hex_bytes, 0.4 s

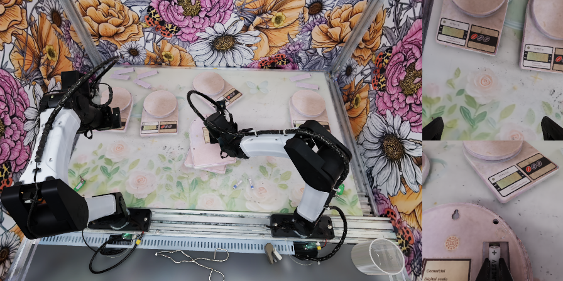R 33 759 512, -10 62 78, 99 -1 14, 9. L -356 648 448, -7 91 40, 99 0 17, 93. Camera 842, 0 86 51, 100 0 0

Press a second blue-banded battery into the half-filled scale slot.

7FD8027FC800800800FFF800800800800800800000
